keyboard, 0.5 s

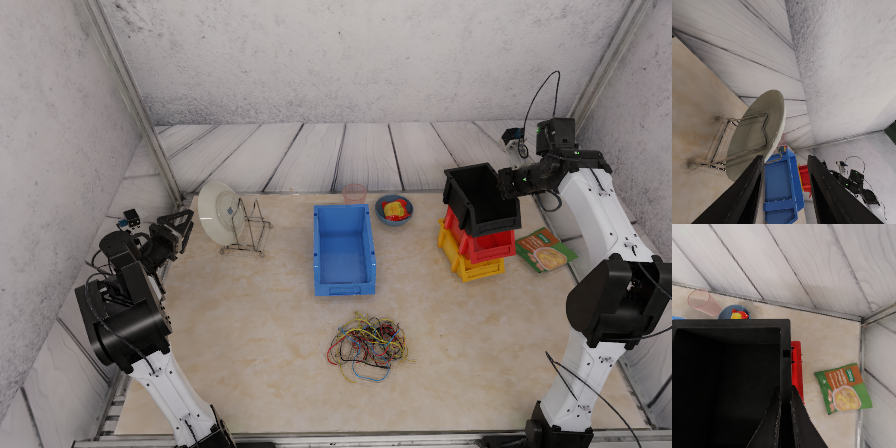R 391 613 661, -16 77 62, 97 1 23, 10. L -361 682 614, 44 3 90, 31 -94 -12, 43. Camera 867, 0 75 66, 100 0 0

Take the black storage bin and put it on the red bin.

R> x10 L> a8 f2 w4 i1 e1
